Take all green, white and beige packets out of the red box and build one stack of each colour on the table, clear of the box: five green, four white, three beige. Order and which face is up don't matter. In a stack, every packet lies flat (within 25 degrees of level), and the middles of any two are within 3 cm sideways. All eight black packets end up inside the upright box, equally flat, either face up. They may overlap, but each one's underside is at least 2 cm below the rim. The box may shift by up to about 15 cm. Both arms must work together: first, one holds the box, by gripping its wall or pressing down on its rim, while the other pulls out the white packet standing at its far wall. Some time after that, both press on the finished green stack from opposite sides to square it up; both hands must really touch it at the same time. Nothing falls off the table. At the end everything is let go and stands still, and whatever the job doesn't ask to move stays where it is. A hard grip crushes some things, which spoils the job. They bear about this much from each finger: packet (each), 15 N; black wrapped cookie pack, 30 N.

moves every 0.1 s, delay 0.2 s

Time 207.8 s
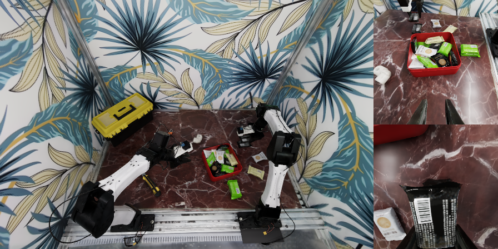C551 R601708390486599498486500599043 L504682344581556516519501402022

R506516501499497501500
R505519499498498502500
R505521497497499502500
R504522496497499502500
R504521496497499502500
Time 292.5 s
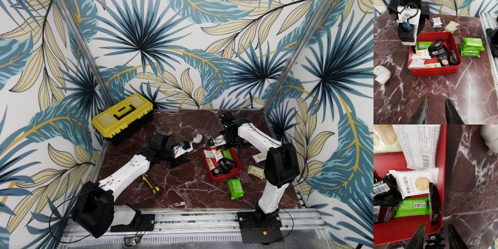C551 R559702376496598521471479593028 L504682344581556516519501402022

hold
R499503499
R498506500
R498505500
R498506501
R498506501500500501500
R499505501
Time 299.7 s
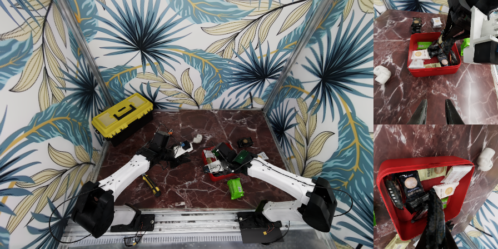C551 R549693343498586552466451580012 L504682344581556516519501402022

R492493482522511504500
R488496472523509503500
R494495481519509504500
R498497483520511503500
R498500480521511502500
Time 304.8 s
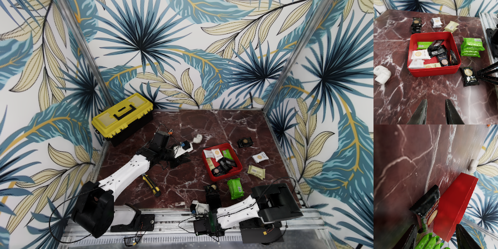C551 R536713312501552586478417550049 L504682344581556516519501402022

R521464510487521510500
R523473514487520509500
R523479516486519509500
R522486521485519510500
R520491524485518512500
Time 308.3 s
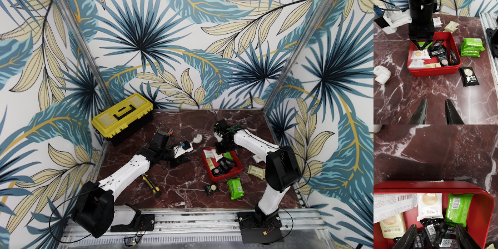C551 R553707367501598518594493533049 L504682344581556516519501402022

R497499503500500503500
R498499502
hold
hold
hold
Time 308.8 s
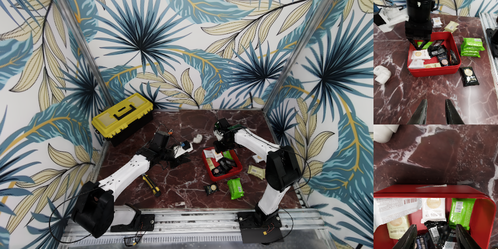C551 R552706368497598518594497533049 L504682344581556516519501402022

R501501499
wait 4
R501503499
R500506499
R500508499
R500510499
R500512499500500499500
R500513497
R500514497499500498500
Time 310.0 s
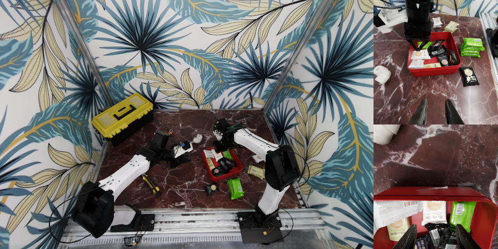C551 R551707369496598518594497533049 L504682344581556516519501402022

R501514497
R501513498
R502514498
R501514498499501497500
R502513498
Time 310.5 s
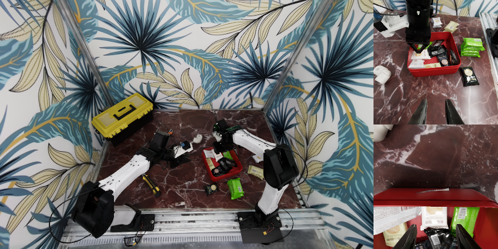C551 R551710369497598518594497533049 L504682344581556516519501402022

R502513498499501497500
R501512498
R501512498
R502513497
R502514497
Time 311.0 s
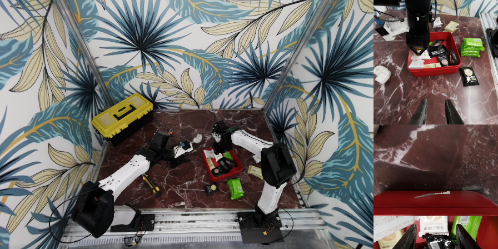C551 R551713369498599516595497532049 L504682344581556516519501402022

R502513497
R502514497
R502514497
R502513497
R502513497
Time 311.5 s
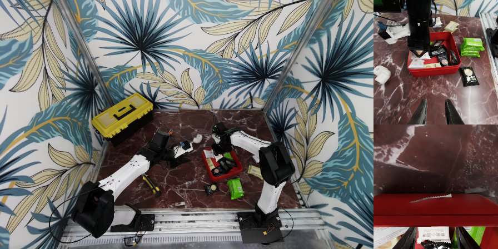C551 R551716369498599516595497532049 L504682344581556516519501402022

R502513497
R502512497
R502511497
R502510497
R503508496
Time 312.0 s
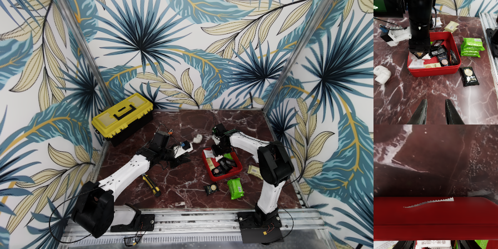C551 R551719369498599517595497532049 L504682344581556516519501402022

R503507496
R503506495500501498495
R503506495500501498495
R502505496500501498495
R501502497500500498495
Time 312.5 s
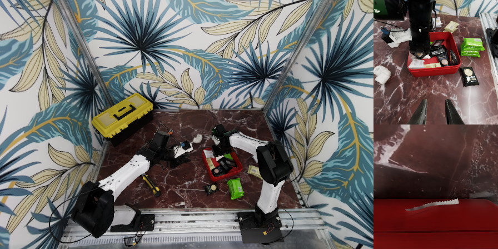C551 R551720369498599517595496532046 L504682344581556516519501402022

R502502497500500498495
R502502497500500499495
R502502497499500499495
R503502498499501499495
R503502497
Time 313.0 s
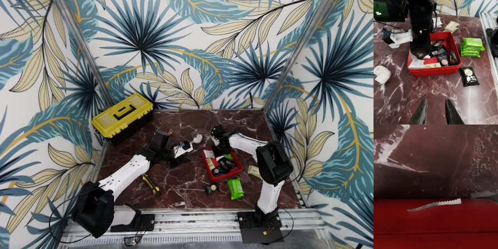C551 R551721369499598518595495532040 L504682344581556516519501402022

R503502498499500499508
R502502498
R502502498
R502502498
R500500500500500500500
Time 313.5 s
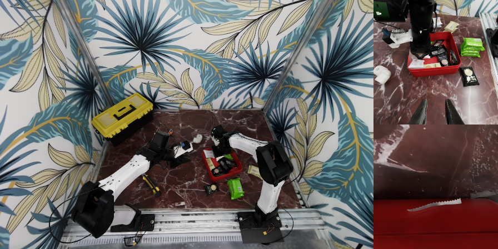C551 R551721369499598518595495532040 L504682344581556516519501402022

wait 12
R502490497
R503480495
R503457496
R502434496
R502427501503507502500
R505432502504514503500
R518456496502521502500
R529475492499525501500
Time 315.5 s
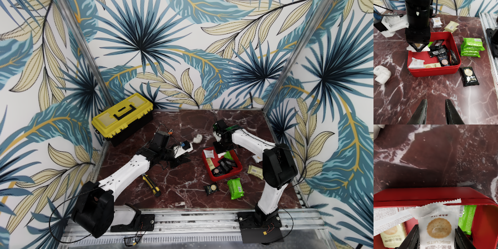C551 R552707369500598518596494529040 L504682344581556516519501402022

R538484493500527501500
R543487495502529501500
R543487496503529502500
R541487497504528502500
R540488498505528502500
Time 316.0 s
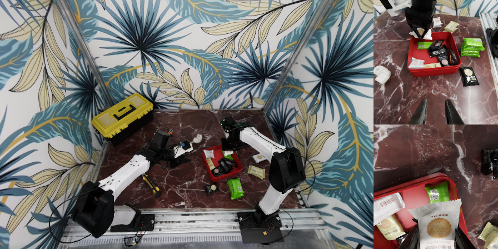C551 R563702367507599515600493498040 L504682344581556516519501402022

R540488498505527502500
R540488499505527502500
R540488501505527501500
R540489500505527501500
R540490499505527501500
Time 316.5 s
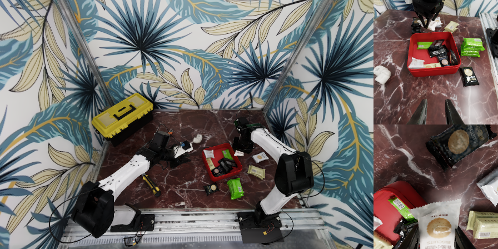C551 R580703366512598512593493463040 L504682344581556516519501402022

R541489498505527501500
R541488498506527501500
R541488498505527500500
R540489498505527500500
R540490499505527500500
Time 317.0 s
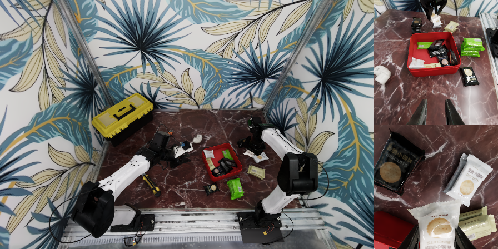C551 R597703365516598508574494433040 L504682344581556516519501402022

R538491499504526500500
R527491502504519500500
R519498504503518499500
R514503505503517500500
R514506505503517500500
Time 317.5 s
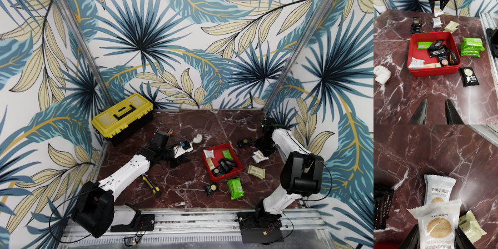C551 R610703364519598505549495413040 L504682344581556516519501402022

R512506506504513499500
R508505506504508499500
R505506505503505499500
R504506505503503499500
R504506506502503499500
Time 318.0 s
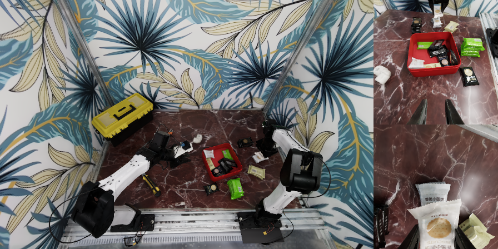C551 R613707364519598503535496406040 L504682344581556516519501402022

R504505506502502499500
R504504506503502499500
R504502505
R503499505
R504496506
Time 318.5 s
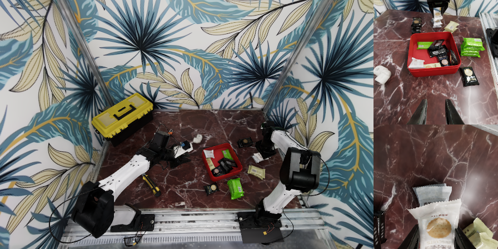C551 R613711364519598502533496406040 L504682344581556516519501402022

R504496505
R503496505
R503496504
R503496504
R503496503
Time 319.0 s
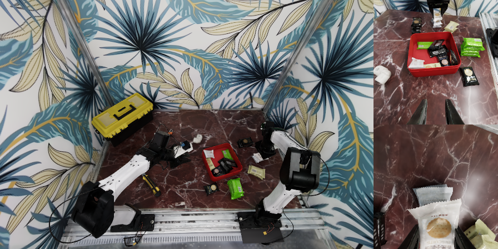C551 R614711364519598503532497405040 L504682344581556516519501402022

R502496503
R502496503
R501496503
R501496503
R500497502
R500498501
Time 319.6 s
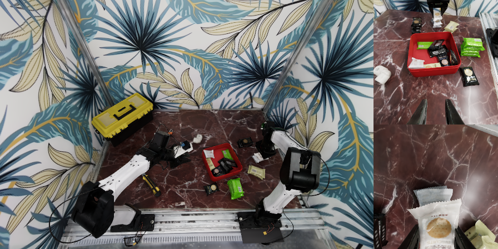C551 R614711365520598504532497405040 L504682344581556516519501402022

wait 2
R500501500499500501500
R499503500498500502500
R499505499497499502500
R498509498496499503500
R497510495495499503500
R497509495495499503500
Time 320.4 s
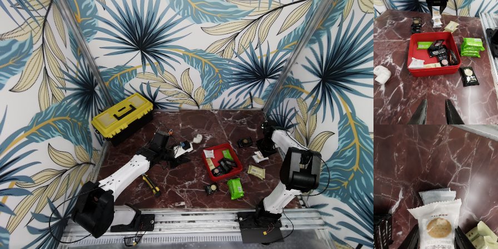C551 R615710366520598505531499405040 L504682344581556516519501402022

R496507496496499503514
R496506496497499503513
R496507495497499503507
R496507495496499503500
R495507495497499503500
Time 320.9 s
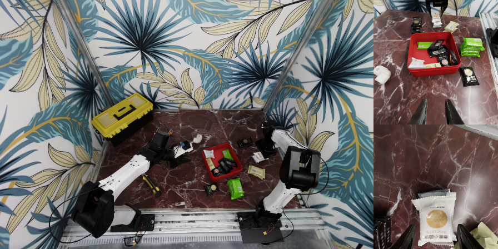C551 R615711366520598504531498405053 L504682344581556516519501402022

R496505496497499502500
R496490498499497502528
R497477499500494502528
R486472502502487503514
R476472503504481505500
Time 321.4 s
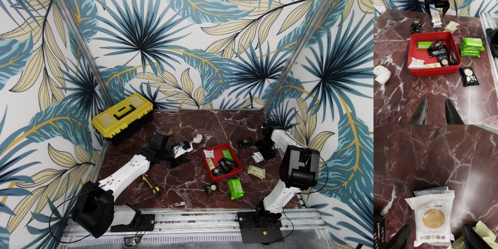C551 R614712365517598501533495406073 L504682344581556516519501402022

R463477502505476506500
R453481503506473506500
R463487502505480505500
R463492500504480505500
R461493501504479505500
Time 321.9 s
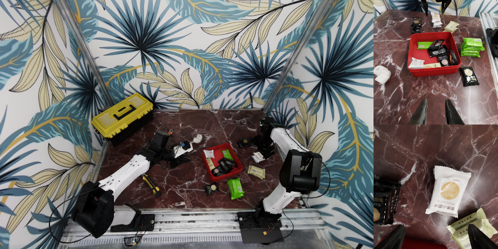C551 R604704366510599507554500416080 L504682344581556516519501402022

R469494500504483504500
R462491502505481505500
R461490503506480506500
R468491503506484505500
R463491503507481505500
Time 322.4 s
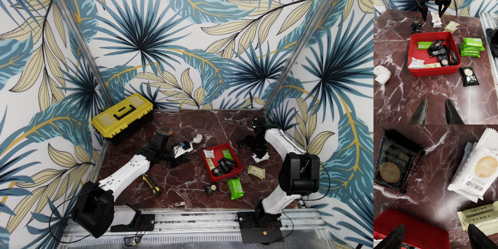C551 R592703365502600509571505430080 L504682344581556516519501402022

R460490504507479506500
R467491504507483505500
R463490505507481506500
R460489506508480506500
R466489506508483505500
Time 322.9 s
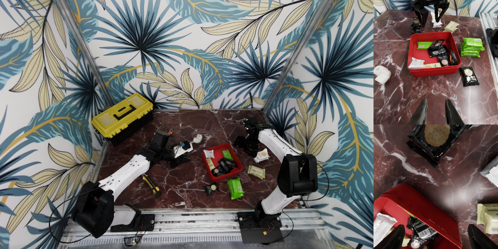C551 R580703365494599510585511448080 L504682344581556516519501402022

R461488507508481506500
R459487509508479507500
R466487510508483506500
R461488510508481507500
R458492509507479507500
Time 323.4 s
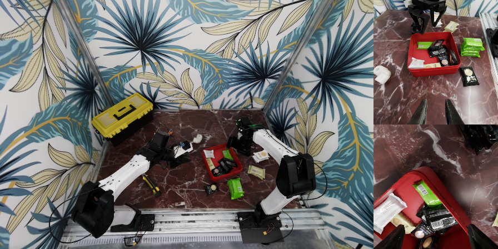C551 R567701364486598511594517469080 L504682344581556516519501402022

R464493508506483506500
R460492509506481507500
R459491509507480508500
R463492508506482507500
R463493506506482507500
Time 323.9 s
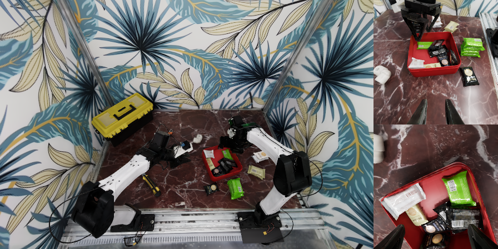C551 R556699365478597510597523490080 L504682344581556516519501402022

R467494506505484507500
R468493506506484507500
R470494506505486506500
R475497505505487506500
R479500505505488506500
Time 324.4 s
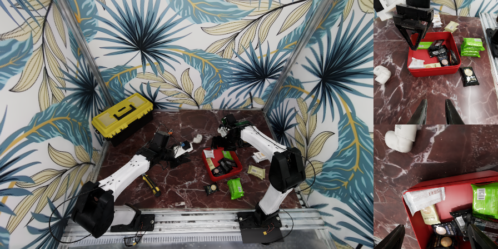C551 R546699365471595507595529510080 L504682344581556516519501402022

R483503504505489505500
R483504504505489505500
R484505503504489505500
R484507502503489505500
R485506501503490505500
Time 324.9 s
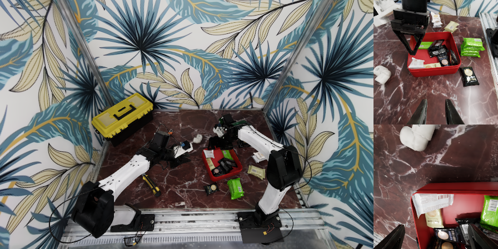C551 R542700366467594506592531521080 L504682344581556516519501402022

R487503501503493504500
R488500501503495504500
R489500500502496504500
R490500500502497503500
R490500500502497503500
